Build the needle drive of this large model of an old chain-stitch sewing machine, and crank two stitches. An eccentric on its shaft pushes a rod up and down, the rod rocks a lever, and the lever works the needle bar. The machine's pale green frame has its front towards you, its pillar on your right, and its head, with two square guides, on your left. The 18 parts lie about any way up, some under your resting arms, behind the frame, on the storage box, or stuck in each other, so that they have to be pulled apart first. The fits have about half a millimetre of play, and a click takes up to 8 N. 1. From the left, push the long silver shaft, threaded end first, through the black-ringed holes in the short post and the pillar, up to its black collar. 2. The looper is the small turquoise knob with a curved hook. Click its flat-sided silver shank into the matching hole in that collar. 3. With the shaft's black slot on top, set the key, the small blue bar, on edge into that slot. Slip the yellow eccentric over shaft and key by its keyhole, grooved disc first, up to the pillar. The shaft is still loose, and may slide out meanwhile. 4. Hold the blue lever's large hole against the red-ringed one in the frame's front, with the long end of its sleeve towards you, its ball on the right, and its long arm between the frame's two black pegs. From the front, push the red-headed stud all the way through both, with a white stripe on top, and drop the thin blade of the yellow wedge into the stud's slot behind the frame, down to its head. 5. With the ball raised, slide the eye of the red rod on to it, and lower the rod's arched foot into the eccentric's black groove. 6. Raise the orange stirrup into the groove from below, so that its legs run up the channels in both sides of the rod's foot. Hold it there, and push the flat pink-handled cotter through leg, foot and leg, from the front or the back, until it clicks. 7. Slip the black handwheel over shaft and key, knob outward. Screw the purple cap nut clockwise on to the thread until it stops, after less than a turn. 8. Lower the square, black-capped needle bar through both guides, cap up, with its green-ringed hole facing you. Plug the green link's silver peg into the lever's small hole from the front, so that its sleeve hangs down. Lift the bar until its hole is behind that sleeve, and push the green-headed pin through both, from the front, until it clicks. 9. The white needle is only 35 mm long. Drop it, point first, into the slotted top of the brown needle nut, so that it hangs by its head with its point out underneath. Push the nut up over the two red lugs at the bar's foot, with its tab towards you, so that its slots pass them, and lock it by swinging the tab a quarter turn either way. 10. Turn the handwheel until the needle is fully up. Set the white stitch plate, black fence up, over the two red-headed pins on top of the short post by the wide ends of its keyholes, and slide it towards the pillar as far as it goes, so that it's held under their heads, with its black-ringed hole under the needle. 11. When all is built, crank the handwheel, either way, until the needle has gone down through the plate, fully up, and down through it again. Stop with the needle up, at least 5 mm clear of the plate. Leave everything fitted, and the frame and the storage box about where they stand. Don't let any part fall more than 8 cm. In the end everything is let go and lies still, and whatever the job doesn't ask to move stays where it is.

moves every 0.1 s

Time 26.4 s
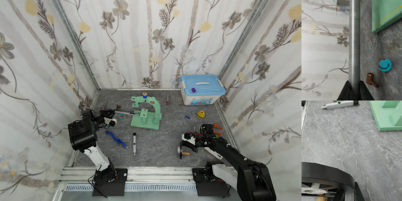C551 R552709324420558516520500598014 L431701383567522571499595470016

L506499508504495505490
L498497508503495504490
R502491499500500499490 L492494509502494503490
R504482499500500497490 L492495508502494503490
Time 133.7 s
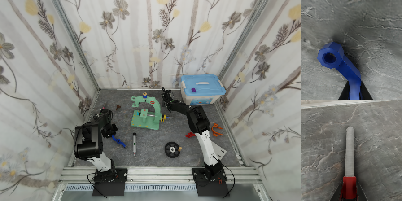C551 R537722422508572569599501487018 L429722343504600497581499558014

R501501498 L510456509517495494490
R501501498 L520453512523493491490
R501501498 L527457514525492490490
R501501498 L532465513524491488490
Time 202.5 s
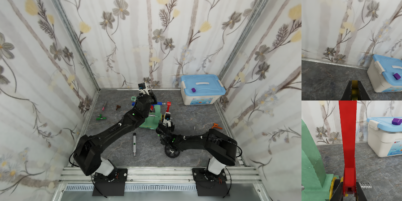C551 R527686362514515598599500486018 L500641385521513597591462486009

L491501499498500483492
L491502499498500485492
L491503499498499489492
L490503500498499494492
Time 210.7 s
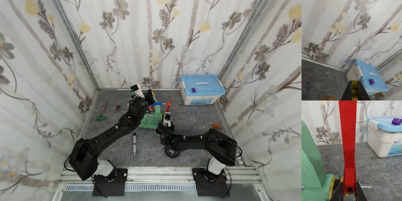C551 R527686362514515598599500486018 L499638383531501595573435477009

L493519505496497503492
L493519505496497503492
L493519505495497504492
L493519506495497504492
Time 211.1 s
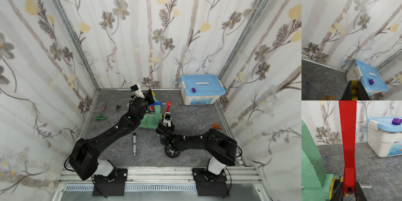C551 R527686362514515598599500486018 L499638383531501595573435477009

L493519505495497504492
L493519505495497504492
L493519506495497504492
L493519505495497504492
L493520505495497504492
L493519505495497504492
L500500500500500500492
hold
hold
hold
hold
hold
L500500500
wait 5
L505491497500500501492
L510482495499500503492
L512478491497500510492
L516476487496501516492
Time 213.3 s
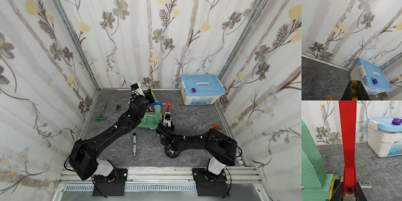C551 R527686362514515598599500486018 L498637383526508596578439484010

L516477481497503520492
L519482475496506522492
L523489470495509524492
L523488468494510525492
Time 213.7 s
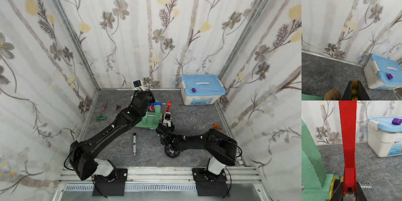C551 R527686362514515598599500486018 L497635379519521596590458492010

L523483468495510524492
L522481469496510522492
L522488476497510516492
L523495480496509515492
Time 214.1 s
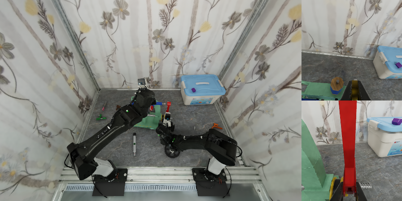C551 R527686362514515598599500486018 L497630372514530594597478493009

L524497482496509513492
L526493482497510511492
L525489482498510509492
L524489485499510505492
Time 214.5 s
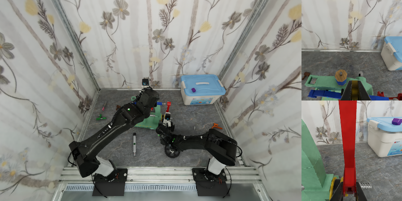C551 R527686362514515598599500486018 L497631369509538592599492493010

L525490486499509504492
L526491485499510505492
L527490485499510505492
L526490487500510502492
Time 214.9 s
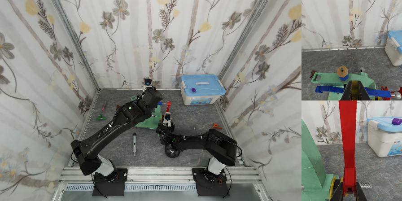C551 R527686362514515598599500486018 L498631367506541591600500493010

L524491490500509499492
L524491492501509497492
L526490493501509496492
L526489493502509495492
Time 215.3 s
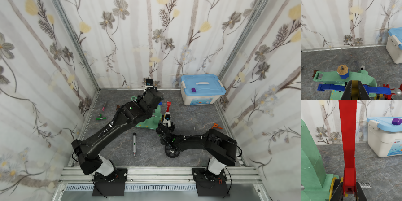C551 R527686362514515598599500486018 L499630366506542591600503492010

L523491494502508495492
L516494496501506495492
L511495499501504496492
L507497500501503497492
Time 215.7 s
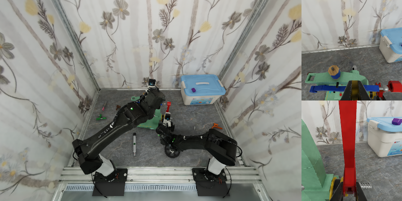C551 R527686362514515598599500486018 L503629365512541590599500486010

L504497500
L502499500
hold
hold
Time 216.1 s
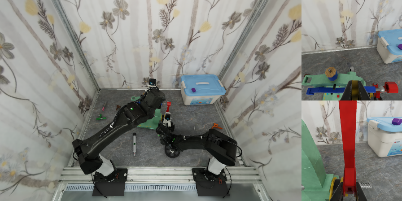C551 R527686362514515598599500486018 L504628365515540591599498485010

L499501499
L499502499
L498502500
L498501500
L498502500
L498502500
L498502500
L498501500
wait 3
R497499500
R495498499501500500490
R492497498502500501490
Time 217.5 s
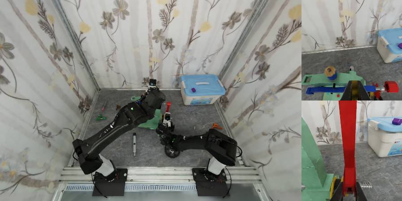C551 R527686362514515598599500486018 L504629365514540590599499485010

R491497498
R494497500
R496498502
R497498503
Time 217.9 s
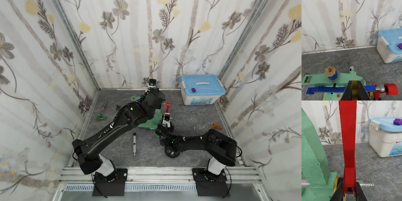C551 R526686361513515598599500487018 L504629365515540590599499485010

R497498503
R497498503
R497499502
R498501501
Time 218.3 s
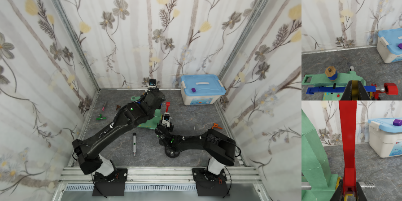C551 R525685362514514598599501486018 L504629365515540590599499485010

hold
hold
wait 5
R498500501
R497500501
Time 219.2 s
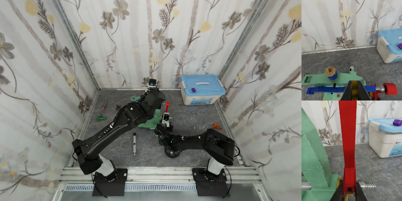C551 R525685362514514598599501485018 L504629365515540590599499485010

R497500501
hold
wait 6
R499501500
R498501500
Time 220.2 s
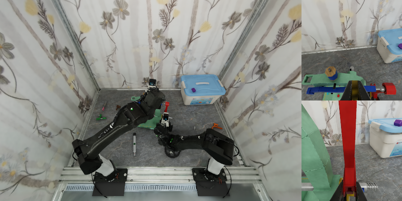C551 R524685362514514598599501486018 L504629365514540590599499485010

R498501500
hold
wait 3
R499500500
R497500500
